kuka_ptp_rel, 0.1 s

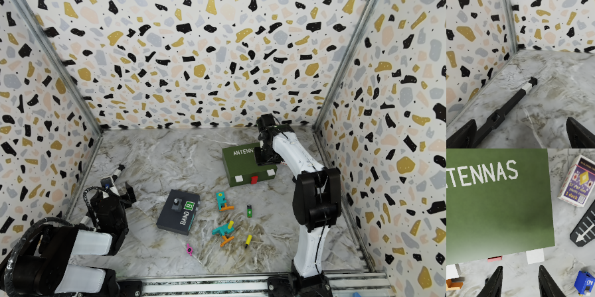R joints 11 112 97 -61 5 7, 423 -242 142, 26 -6 -96, 5 -100 7, 39. L joints -7 83 8 60 -32 0, 327 354 120, 88 42 -22, 41 -91 -11, 93. Camera -119 -55 884, 64 -2 -77, -3 -100 0

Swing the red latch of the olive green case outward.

R: PTP_REL {A1 0.83, A2 -0.85, A3 -2.35, A4 0.86, A5 -0.12, A6 -0.15}
R: GRIP(37.8)
